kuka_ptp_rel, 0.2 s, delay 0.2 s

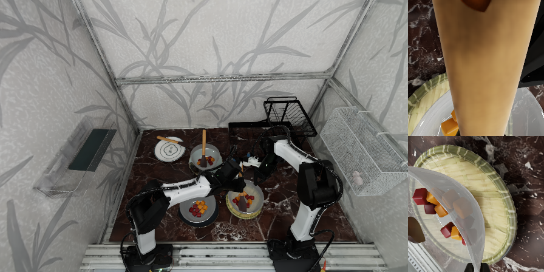R joints 8 106 79 -78 -24 -35, 267 -197 96, -29 37 -88, 57 -67 -47, 5. L joints -57 105 72 -13 7 -39, 252 -123 116, 27 -64 -71, -43 -75 51, 17. Camera -132 36 904, 67 1 -75, -3 -100 -4

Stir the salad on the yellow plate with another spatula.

R: PTP_REL {A1 0.00, A2 0.00, A3 -0.01, A4 0.01, A5 0.00, A6 -0.06}
R: GRIP(1.6)
L: PTP_REL {A1 -0.45, A2 5.28, A3 8.65, A4 -9.75, A5 -1.72, A6 -10.22}
L: GRIP(0.0)
